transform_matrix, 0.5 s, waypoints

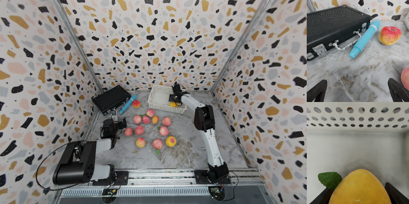R 606 -160 33, 57 -6 -82, -17 -98 -4, 79. L 365 316 81, 91 2 -42, 5 -100 5, 94. Camera -57 65 790, 64 -2 -77, -1 -100 2
right matrix: 0.804 -0.169 0.571 0.606 -0.163 -0.985 -0.062 -0.160 0.572 -0.043 -0.819 0.033; gripper: 0.079
left matrix: 0.415 0.047 0.909 0.365 0.064 -0.998 0.022 0.316 0.908 0.049 -0.417 0.081; gripper: 0.094

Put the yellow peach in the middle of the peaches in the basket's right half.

right matrix: 0.803 -0.158 0.574 0.605 -0.157 -0.986 -0.052 -0.161 0.575 -0.048 -0.817 0.039
